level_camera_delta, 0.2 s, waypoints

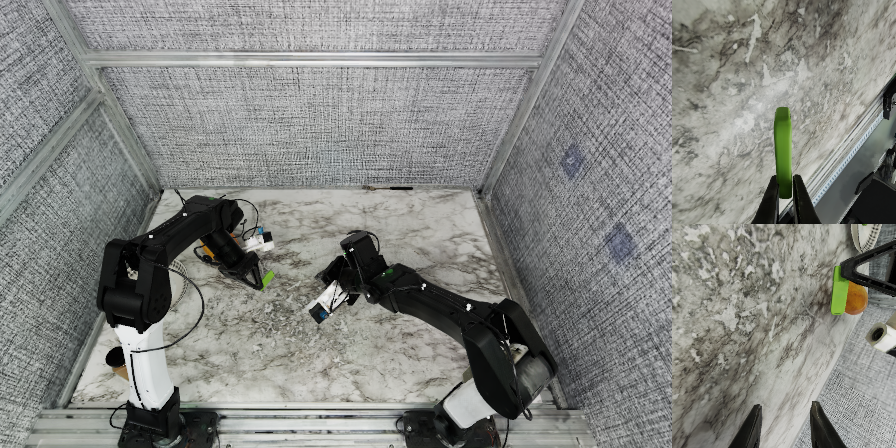R -28 754 439, -61 69 38, -57 -72 40, 33. L -201 783 446, 49 81 -31, 70 -58 -42, 7. Camera 893, 0 77 64, 100 0 0

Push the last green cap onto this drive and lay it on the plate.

R508504501500498499500 L454502496511503519493
